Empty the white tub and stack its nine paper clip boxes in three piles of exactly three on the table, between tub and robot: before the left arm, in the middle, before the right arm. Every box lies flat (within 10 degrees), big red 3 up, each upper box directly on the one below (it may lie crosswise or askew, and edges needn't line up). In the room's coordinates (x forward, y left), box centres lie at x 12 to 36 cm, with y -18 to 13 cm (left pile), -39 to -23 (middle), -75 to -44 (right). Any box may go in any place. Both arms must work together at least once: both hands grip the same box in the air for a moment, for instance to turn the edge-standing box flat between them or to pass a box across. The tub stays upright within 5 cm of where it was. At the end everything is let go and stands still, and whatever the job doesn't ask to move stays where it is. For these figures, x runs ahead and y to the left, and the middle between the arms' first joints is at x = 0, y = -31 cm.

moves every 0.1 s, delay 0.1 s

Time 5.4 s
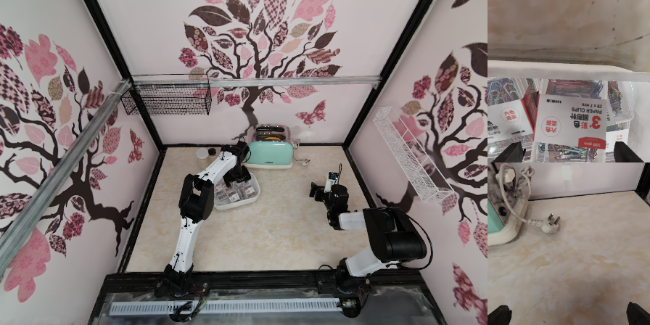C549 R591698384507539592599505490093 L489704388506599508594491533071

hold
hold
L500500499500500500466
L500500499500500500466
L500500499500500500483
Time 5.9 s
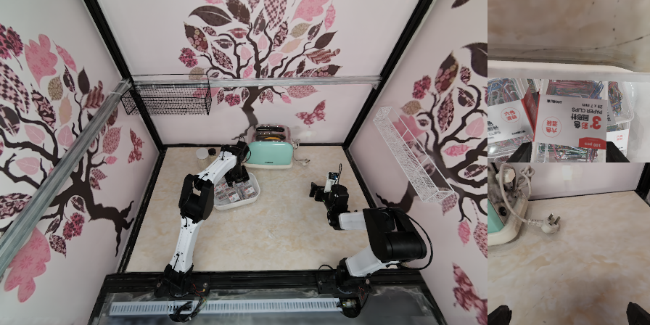C549 R591698384507539592599505490093 L489704388507599508594491533052

L500500499500500501489
L500500499500500501489
L500500499500500500489
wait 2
L499490498499500501490
L499480497
L497463494497500502490
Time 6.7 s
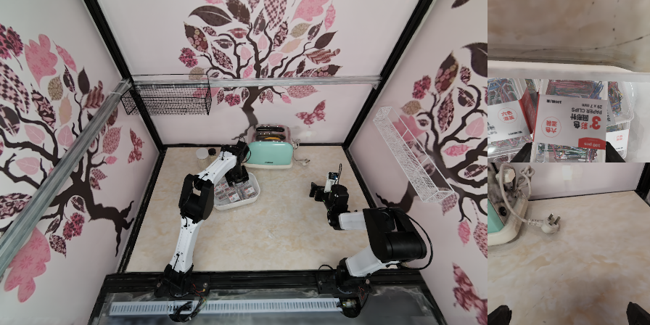C549 R591698384507539592599505490093 L489703388506600507594492533049

L496449492496500502490
L494454491498500502490
L489468485499500503490
L477485479504500504490
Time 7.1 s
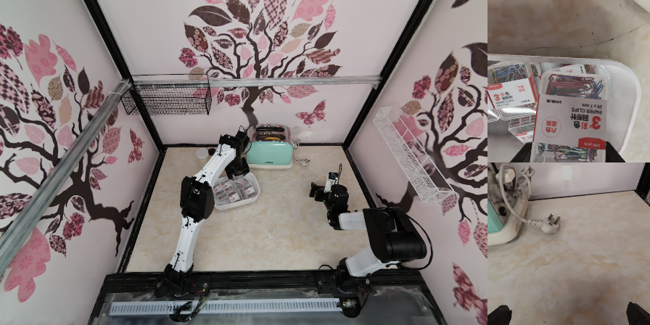C549 R591698384507539592599505490093 L489690388507599508594491533049

L470484479513500504490
L459476474521500504490
L455468479528500503490
L452472477528500504490
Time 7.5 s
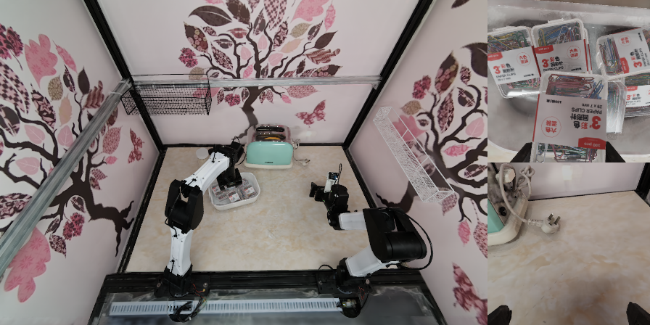C549 R591698384507539592599505490093 L478692374500600508595497533049

L450478474525500505490
L450484472523501507490
L449485469521501508490
L449487468521501508490
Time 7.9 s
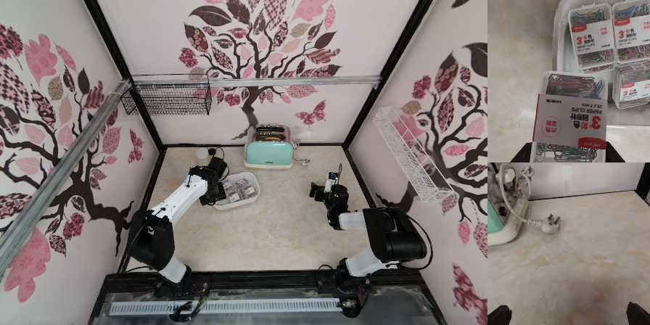C549 R591698384507539592599505490093 L461690357495597524595497532049

L449490467521501508490
L449506468521502509490
L450520469521502509490
L456530475520503508490
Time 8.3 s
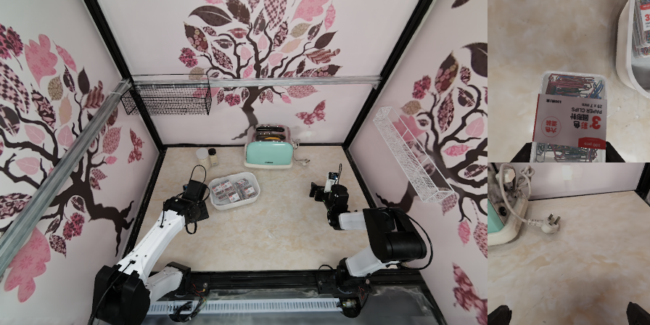C549 R591698384507539592599505490093 L444693341489591539595498531049

L462532482519504508490
L476519494515503506490
L486508501511502503490
L496494511509502501490
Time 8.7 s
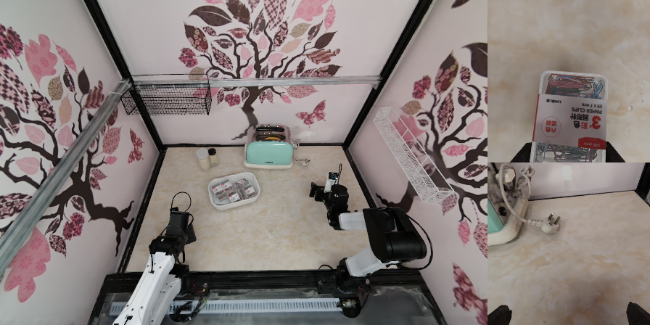C549 R591698384507539592599505490093 L431707328482586548595501533049

L500490513509502500490
L501488514508502500490
L501488513507501500490
L501488512507501500490
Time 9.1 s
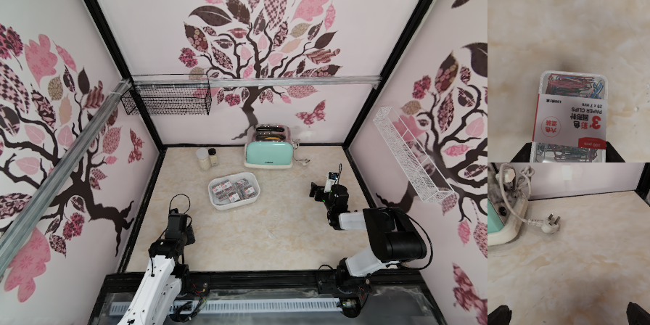C549 R591698384507539592599505490093 L430708329482585550595502531049

L501489512507500499490
L501489511506500499490
L501491508505500499490
L500493506503500500490
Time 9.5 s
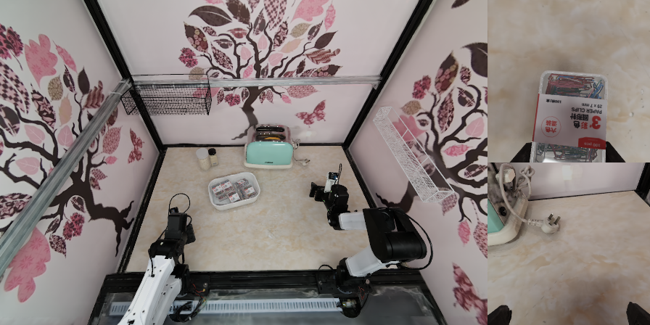C549 R591698384507539592599505490093 L431707330483583553595500531049

L500494504
L500495503
L500496502
hold
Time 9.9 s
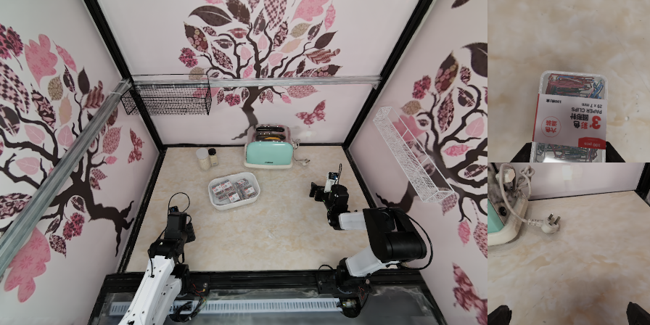C549 R591698384507539592599505490093 L431705331483582555595499531049

hold
hold
hold
L500506500501497501490
L499510501503494501490
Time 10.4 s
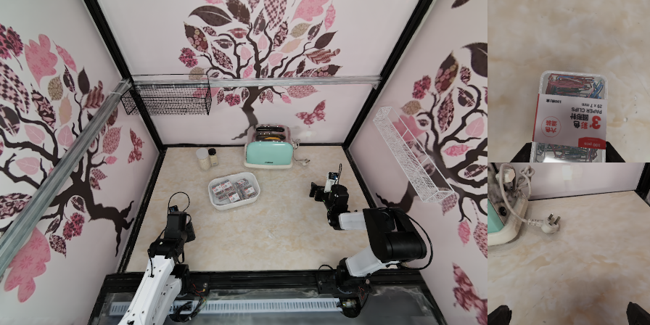C549 R591698384507539592599505490093 L431705332483582555595499531049

L497517504509486502490
L493524504512477503490
L494529502509481502490
L494526502507486502490
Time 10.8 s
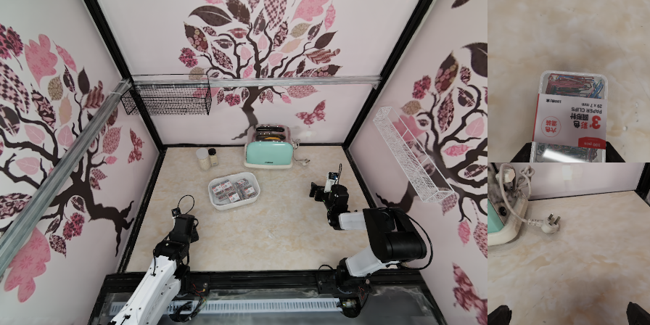C549 R591698384507539592599505490093 L433710333478579558593499537049

L493519501505491501490
L495515499503496501490
L496511497501498502490
L495510494
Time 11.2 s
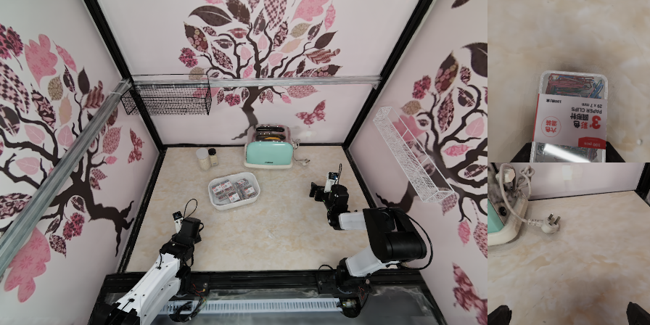C549 R591698384507539592599505490093 L432716334474577559590497543049

L495509493498498502514
L494509492498498502514
L494508493498498502512
L494509492498498502500
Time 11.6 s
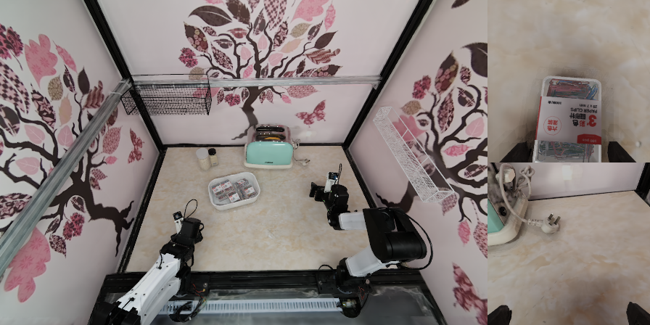C549 R591698384507539592599505490093 L432716334474576559590497543062

L495509492497498502500
L495509491497498502500
L495508492497499502500
L496502493
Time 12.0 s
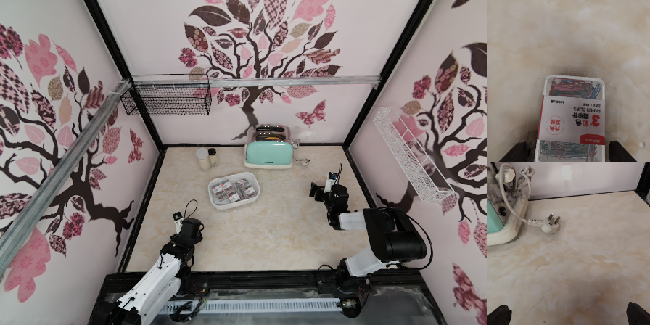C549 R591698384507539592599505490093 L432717333473576559590498544063

L499495494
L499481486497498502500
L499470478494497502500
L500463479496497502505
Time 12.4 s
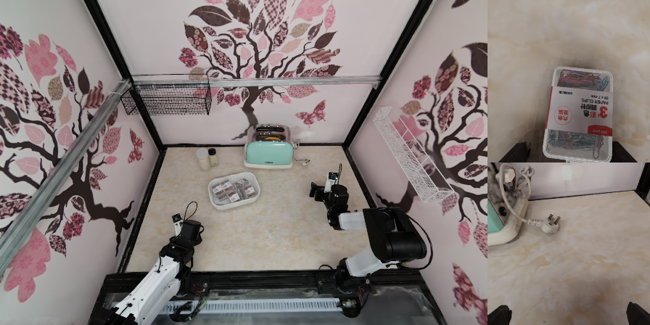C549 R591698384507539592599505490093 L432715331472577558590499544063

L499465480496496502505
L505479491494498501518
L513484506495500499516
L530485526492501496518
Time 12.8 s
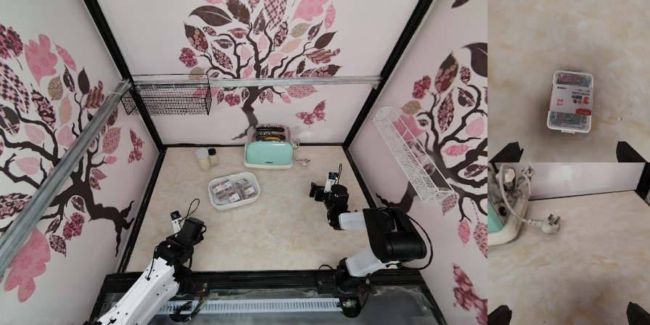C549 R591698384507539592599505490093 L434704329473577558590499544079

L545482540490503494511
L558479551489504491506
L563478553488505489500
L563479549485505489500
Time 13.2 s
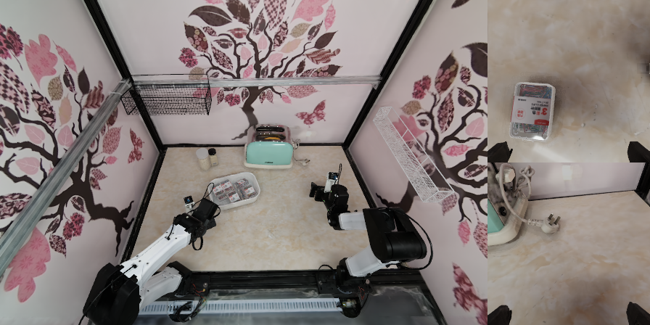C549 R591698384507539592599505490093 L446700341474585546591506542093

L562480545483506490500
L560483539480507491500
L558486534478507492500
L556486531476507493500
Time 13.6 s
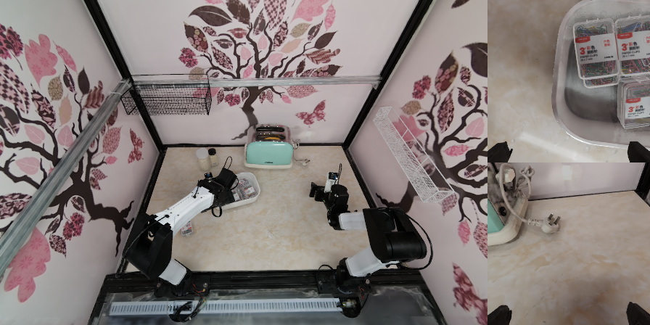C549 R591698384507539592599505490093 L467693362484591537593501537093

L555486529475508493500
L548488520476508494500
L540491512477508496500
L526496502482506498500
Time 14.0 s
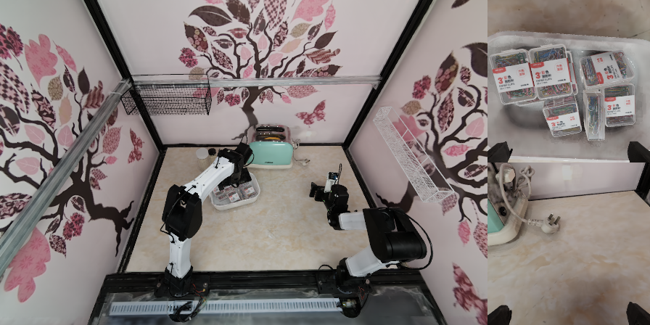C549 R591698384507539592599505490093 L485687380493597525595498532093

L517499499488504498500
L506502489490503500500
L502502487492503500500
L502503488493503500500
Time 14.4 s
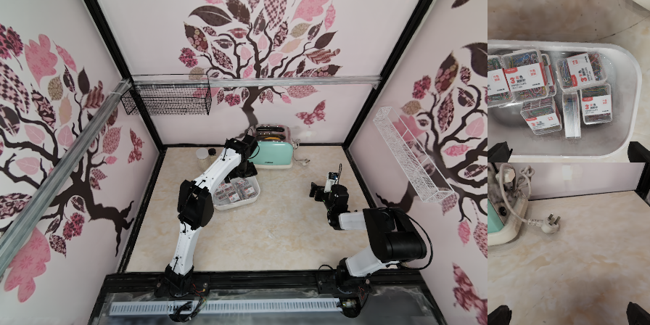C549 R591698384507539592599505490093 L491685384496598519595498530093

L502504489494503500500
L503503490495502500500
L503503491495502499500
L503503492495502499500
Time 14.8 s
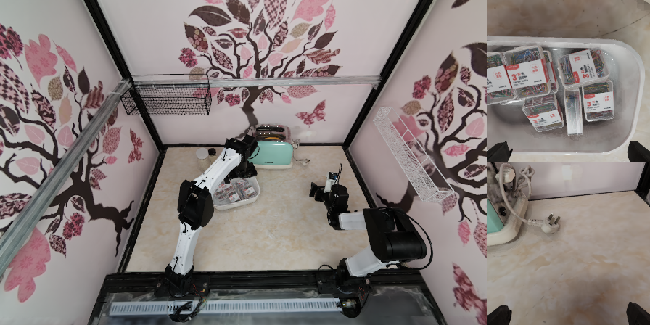C549 R591698384507539592599505490093 L491685382496598517596499529093

L502503495497502500500
L501502498
hold
hold
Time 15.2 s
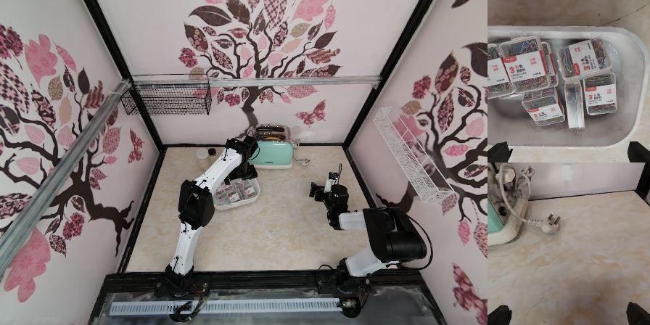C549 R591698384507539592599505490093 L491686381496599514596500527093

hold
hold
L502506506500496499489
L503512512500493499489
L506523524501483497494
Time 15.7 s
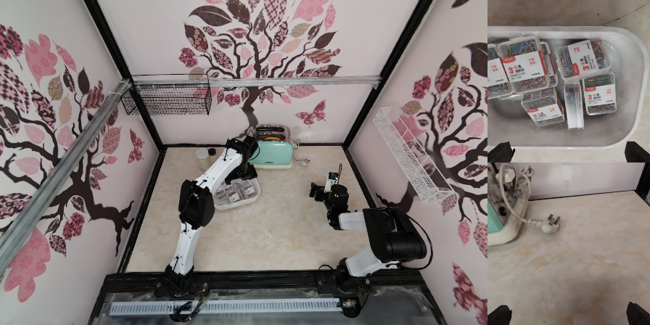C549 R591698384507539592599505490093 L492687381496599514596500528086

L508532534502474496500
L507535532502476496500
L503534528502480497500
L498525518501488498500
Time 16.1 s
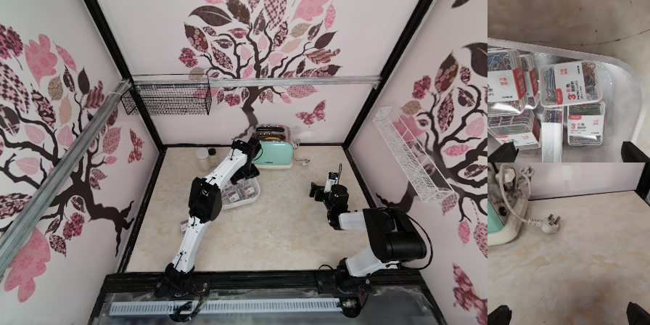C549 R591698384507539592599505490093 L495698389495599512590499543083

L499517515502493499500
L498509511502496499500
L498505508502497499500
L497502506502497499500
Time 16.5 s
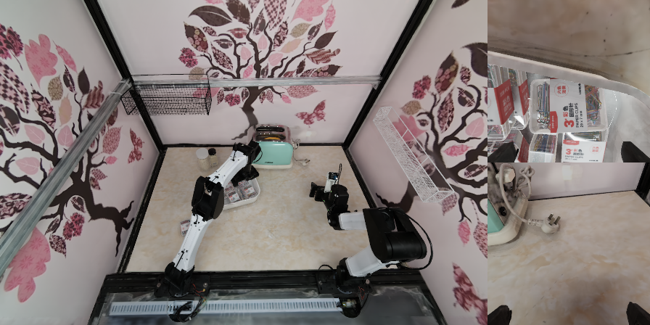C549 R591698384507539592599505490093 L495704391494599510588500547083

L497501506502497499500
L496502505501497499500
L496502504501497500500
L496502504501497500500
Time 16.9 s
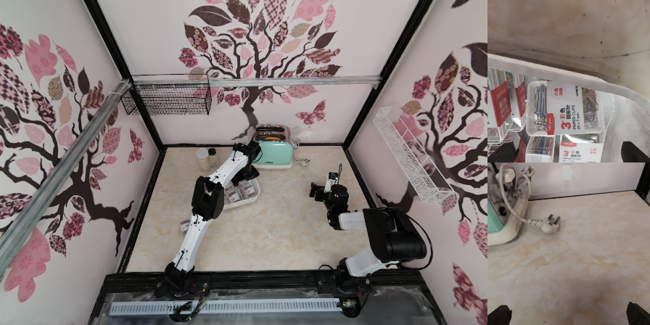C549 R591698384507539592599505490093 L495704392495599511588499547083

L496502503501497500500
L497502502
L498501500
hold
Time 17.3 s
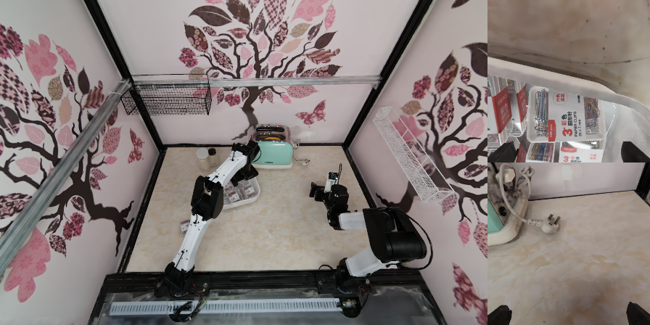C549 R591698384507539592599505490093 L494705393495599512587498550083

hold
hold
L499500500
hold
L499504502
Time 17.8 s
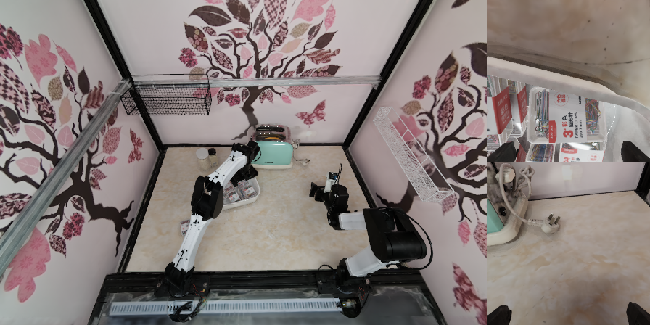C549 R591698384507539592599505490093 L494705392495599511587499550083

L499507503
L499513505
L500516506502500499500
L499518506
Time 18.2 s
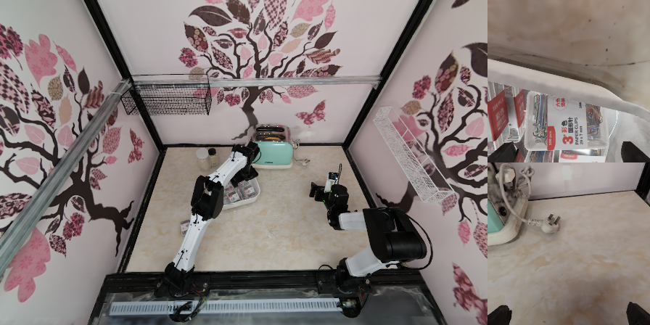C549 R591698384507539592599505490093 L494707393495599512586498550083

L499517505
L500507506502501499500
L500503504501501500500
L499503503
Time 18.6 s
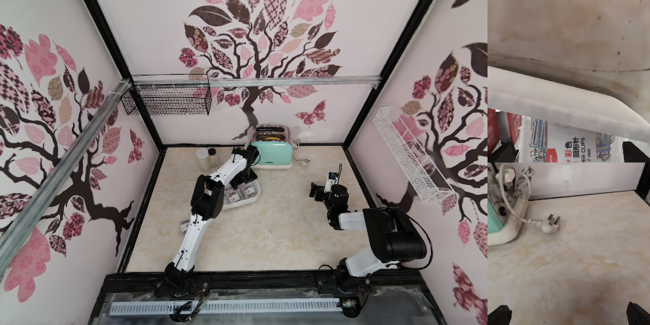C549 R591698384507539592599505490093 L494712393495599511586499550083

L499503503
L500503503
L500503503
L500503503
L500503503
L500503503
L500503503
L499503503
L500503503
L500503502
L500503502
L500503502
L500503501
L500502501
L500502501500500500476
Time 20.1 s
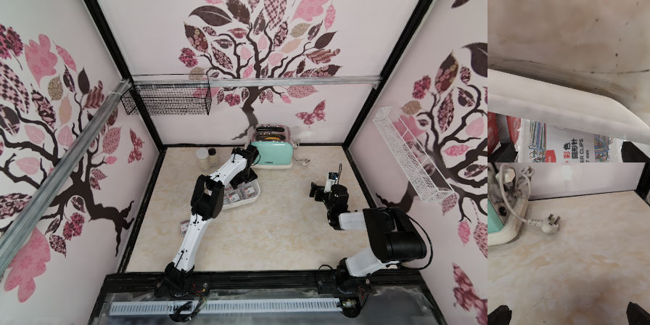C549 R591698384507539592599505490093 L494712393495599511587499550083

L500502500500500500476
L501502500499500499487
L500502498499500500491
L500501498499500500491
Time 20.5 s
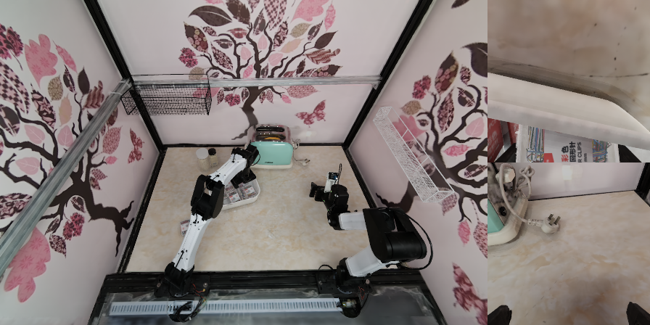C549 R591698384507539592599505490093 L493712394494599512587499550068

L500501498499500500491
L500501498
L500501498
L500491497
L500481497500500499490
L499462495501500499490
L498442494502500498490
L497432491504500498490
L495432488504500498490
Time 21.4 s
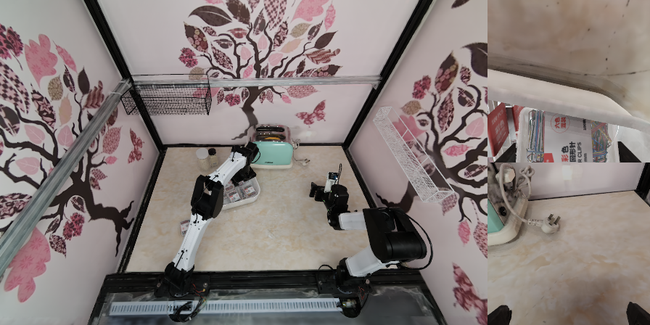C549 R591698384507539592599505490093 L494707395495599514587497550068

L487445480508501499490
L482449477513501499490
L472451466518502501490
L469452466523502502490
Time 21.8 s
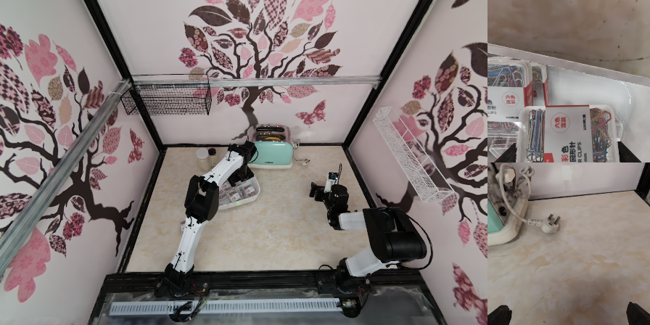C549 R591698384507539592599505490093 L489701388494599514587498549068

L463459460523503504490
L460465456521503507490
L461469456520503506490
L463470456520503506490
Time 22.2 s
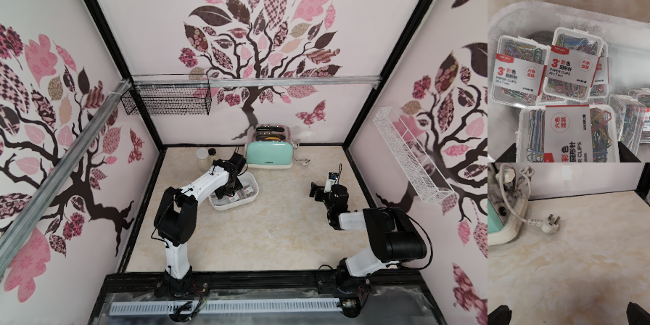C549 R591698384507539592599505490093 L473696369488595528588497547068

L463472454519503507490
L461474453518503507490
L459476451517503508490
L457479450517503509490
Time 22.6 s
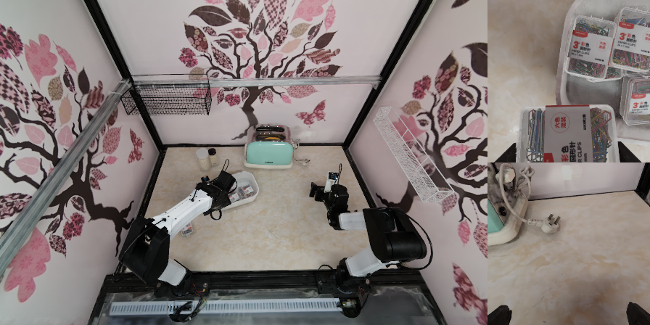C549 R591698384507539592599505490093 L462694354483591539590497544068

L457485449516503510490
L455492448515502510490
L458508453513501509490
L461520458512500509490
